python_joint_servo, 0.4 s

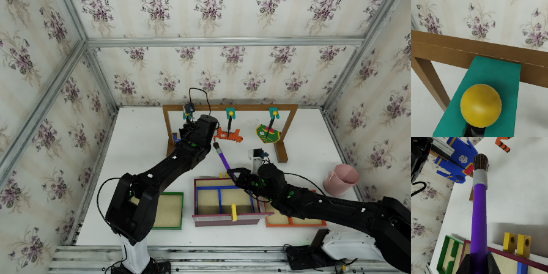R joints 44 74 30 20 1 58, 282 -40 157, 69 62 -39, 13 -63 -77, 15. L joints -36 107 81 -8 -44 -23, 474 104 221, 90 21 -38, 22 -97 -2, 12. Camera -109 95 891, 61 -6 -79, -10 -99 0
right.servo_j([0.766, 1.294, 0.527, 0.355, 0.025, 1.006])
right.gripper.move(0.015)
left.servo_j([-0.621, 1.862, 1.414, -0.140, -0.771, -0.406])
left.gripper.move(0.012)

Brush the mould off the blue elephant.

right.servo_j([0.659, 1.474, 0.674, 0.373, -0.236, 0.936])
right.gripper.move(0.000)
left.gripper.move(0.000)
